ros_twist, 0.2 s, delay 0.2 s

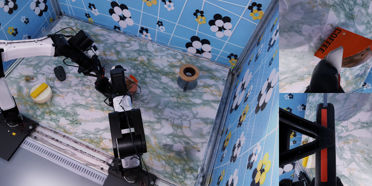R 278 -11 140, 28 83 -49, 18 -54 -82, 20. L 329 10 146, 18 -53 -83, 29 -78 56, 30. Camera -190 -422 1011, 49 21 -85, 40 -92 0

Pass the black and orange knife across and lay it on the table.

right_twist: {linear: {x: 0.000, y: 0.002, z: 0.001}, angular: {x: -0.03, y: -0.02, z: -0.01}}
right_gripper: {position: 0.055}
left_twist: {linear: {x: 0.002, y: -0.004, z: 0.005}, angular: {x: 0.00, y: 0.00, z: 0.00}}
left_gripper: {position: 0.022}
